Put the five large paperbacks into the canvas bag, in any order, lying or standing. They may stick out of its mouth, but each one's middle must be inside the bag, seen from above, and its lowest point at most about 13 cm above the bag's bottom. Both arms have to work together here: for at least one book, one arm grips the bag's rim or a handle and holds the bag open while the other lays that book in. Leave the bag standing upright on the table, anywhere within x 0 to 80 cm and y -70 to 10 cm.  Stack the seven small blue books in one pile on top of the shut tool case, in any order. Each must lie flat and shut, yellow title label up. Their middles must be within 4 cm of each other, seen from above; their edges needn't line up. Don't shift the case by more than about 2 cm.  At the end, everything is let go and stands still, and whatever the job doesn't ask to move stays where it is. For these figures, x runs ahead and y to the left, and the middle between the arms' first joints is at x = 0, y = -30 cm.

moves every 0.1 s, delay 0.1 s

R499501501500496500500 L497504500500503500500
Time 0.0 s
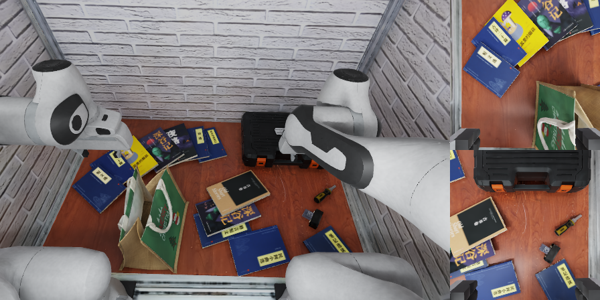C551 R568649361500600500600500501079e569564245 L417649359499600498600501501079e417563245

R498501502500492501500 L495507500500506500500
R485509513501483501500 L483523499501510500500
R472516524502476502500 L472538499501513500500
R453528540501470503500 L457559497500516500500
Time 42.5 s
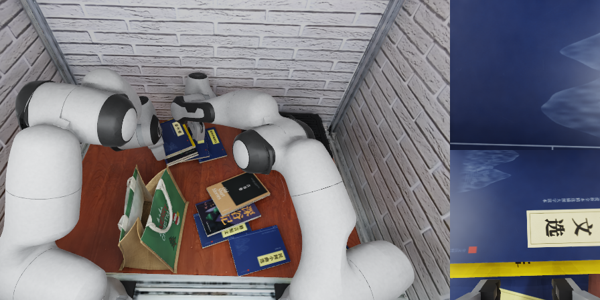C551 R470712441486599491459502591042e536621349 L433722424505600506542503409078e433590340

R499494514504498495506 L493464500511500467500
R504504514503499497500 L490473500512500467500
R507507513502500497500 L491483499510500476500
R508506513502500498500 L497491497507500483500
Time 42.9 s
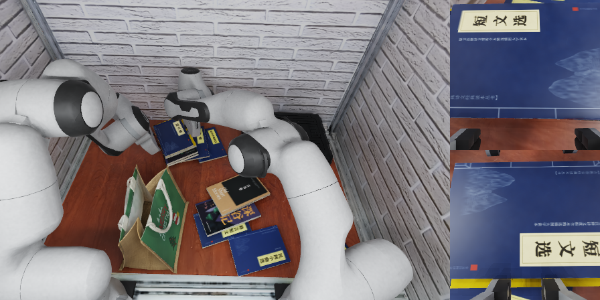C551 R466708442489599492457502590025e533623348 L431712427535592517545500410078e416585338

R508501512502499498500 L505498496504501491500
R507497511503499498500 L510504496502502495500e483504501
R507497510502499498500 L510507497501502497500e485507503
R507497510502499498500 L506510498
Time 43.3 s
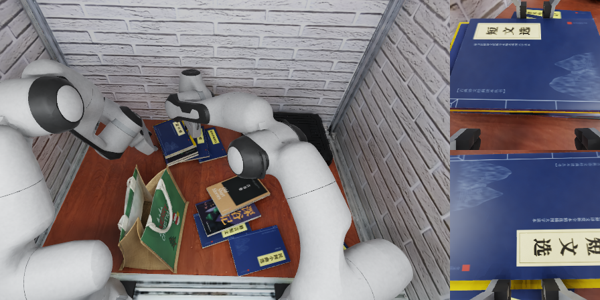C551 R466709442489599492457503590025e533625349 L429711427543588521545499411078e409585338

R507497510502499498500 L501508498
R507497510502499498500 L499505498
R506497509 L500502499500503501500
R504497506 L501499500501503501500
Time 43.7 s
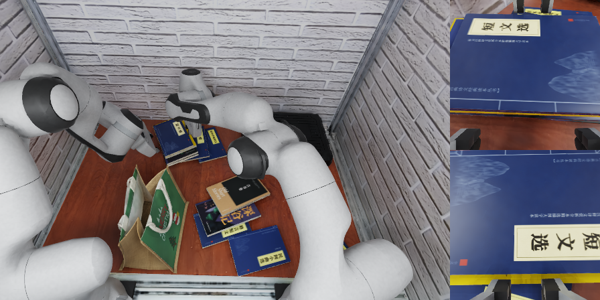C551 R467709444490599493457502590025e533626349 L431714427545587522547498412078e405586339

R502498503 L501499500501503501500
L501499500501503501500
L501499500501503501500
hold
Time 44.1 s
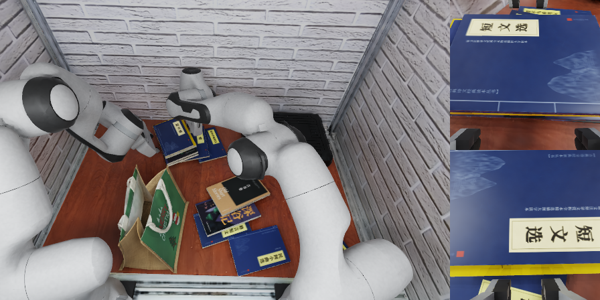C551 R468708445491599494457502590025e533627349 L431714427545587521545498411078e405587339

R500501499e500498500
R500503500e500500500
R500504500e500501500
R500504500e500501500
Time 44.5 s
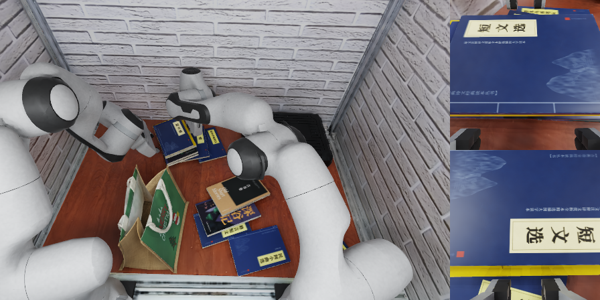C551 R468709445491599494456502590025e533627349 L431714427545587521544499410078e405587339

R500503500
hold
hold
hold
